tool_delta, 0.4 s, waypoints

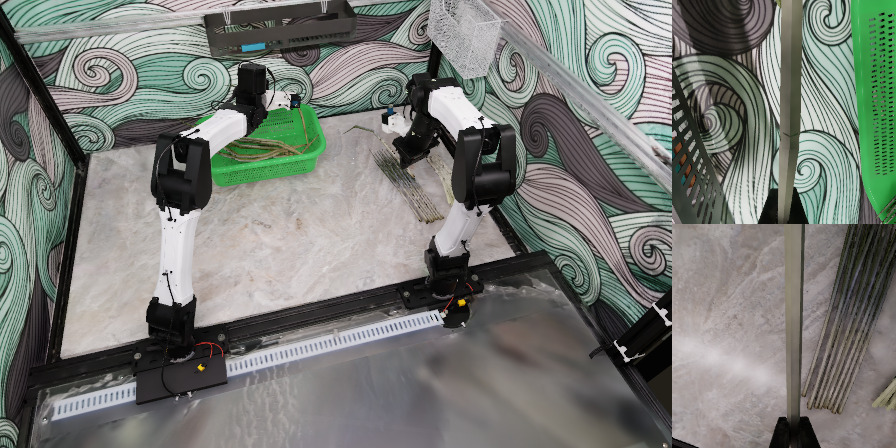R 177 762 864, -17 97 18, 79 3 61, 6. L -213 679 1073, -11 29 95, -13 94 -30, 3. Camera 929, 0 75 66, 100 0 0

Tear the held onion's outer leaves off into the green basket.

R480521531492488527498 L461557527485491508498
